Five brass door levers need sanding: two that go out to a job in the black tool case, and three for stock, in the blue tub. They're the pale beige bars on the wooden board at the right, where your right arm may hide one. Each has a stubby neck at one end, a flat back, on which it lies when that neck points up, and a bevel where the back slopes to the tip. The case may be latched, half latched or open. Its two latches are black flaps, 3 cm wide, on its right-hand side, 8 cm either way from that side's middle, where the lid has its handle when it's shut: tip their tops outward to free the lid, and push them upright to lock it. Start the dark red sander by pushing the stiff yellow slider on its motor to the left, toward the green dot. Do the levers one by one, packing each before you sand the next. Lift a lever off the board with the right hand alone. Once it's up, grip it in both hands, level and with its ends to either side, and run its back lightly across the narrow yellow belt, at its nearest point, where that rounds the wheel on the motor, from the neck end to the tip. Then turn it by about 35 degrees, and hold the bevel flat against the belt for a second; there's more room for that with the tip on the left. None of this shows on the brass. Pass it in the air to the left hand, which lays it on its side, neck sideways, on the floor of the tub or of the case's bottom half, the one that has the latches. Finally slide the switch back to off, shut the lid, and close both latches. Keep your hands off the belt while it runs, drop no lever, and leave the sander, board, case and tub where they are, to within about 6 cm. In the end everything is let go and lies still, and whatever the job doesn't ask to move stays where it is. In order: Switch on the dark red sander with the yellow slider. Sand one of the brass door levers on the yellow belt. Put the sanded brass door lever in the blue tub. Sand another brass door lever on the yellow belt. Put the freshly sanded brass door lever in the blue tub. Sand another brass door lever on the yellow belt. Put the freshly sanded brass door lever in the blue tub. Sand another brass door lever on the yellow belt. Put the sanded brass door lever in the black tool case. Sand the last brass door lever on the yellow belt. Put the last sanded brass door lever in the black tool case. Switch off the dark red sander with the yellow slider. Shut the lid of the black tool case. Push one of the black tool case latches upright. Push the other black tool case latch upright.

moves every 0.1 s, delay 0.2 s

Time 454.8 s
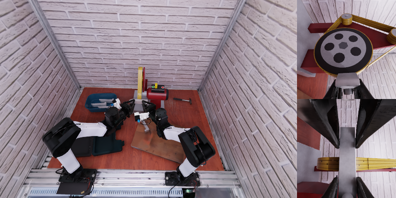C550 R500665385445505583497400504027 L487669387554502584504400500028

hold
hold
hold
hold
hold
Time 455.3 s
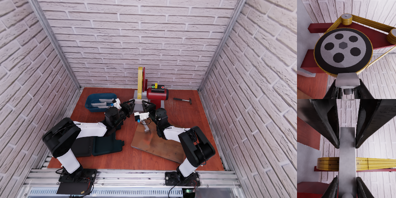C550 R500665385445505583497400504027 L487669387554502584504400500028

hold
hold
hold
hold
hold
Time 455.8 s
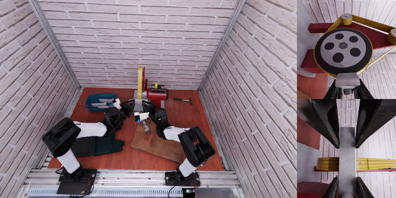C550 R500665385445505583497400504027 L487669387554502584504400500028

hold
hold
hold
hold
hold
